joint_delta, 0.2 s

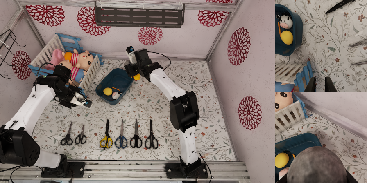R joints 27 124 109 -27 -6 -3, 523 -18 186, 62 42 -66, 55 -83 -1, 66. L joints -6 86 75 -65 12 107, 300 240 168, 19 -23 -95, -88 39 -27, 14. Camera -107 -39 918, 53 -2 -85, 0 -100 2

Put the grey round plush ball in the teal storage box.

R535537575505525521496 L500500500500500500501
